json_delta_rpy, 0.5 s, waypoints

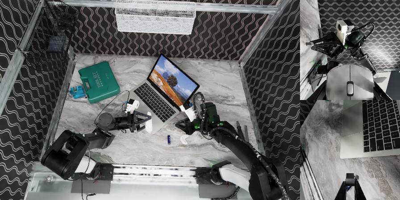R 227 -109 114, 22 74 -63, 60 -62 -51, 13. L 203 43 211, 11 -99 10, 1 10 100, 57. Camera -110 44 989, 47 -1 -88, 3 -100 2

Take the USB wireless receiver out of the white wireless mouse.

{"right": {"position": {"x": 37.8, "y": -40.0, "z": -86.2}, "rotation": {"roll": -21.7, "pitch": -21.6, "yaw": 2.4}, "grip": 0.07}, "left": {"position": {"x": 0.0, "y": 0.0, "z": -0.2}, "grip": 0.51}}
